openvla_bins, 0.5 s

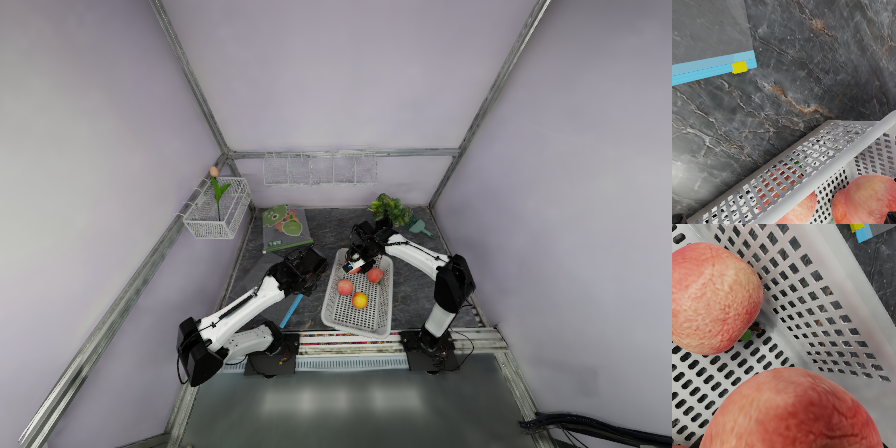R 80 181 836, -43 57 70, -59 -76 27, 71. L -82 205 754, 17 20 96, 52 -85 9, 90. Camera 884, 0 -64 -77

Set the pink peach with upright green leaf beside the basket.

160 110 94 128 138 141 147 169 144 117 128 124 167 255
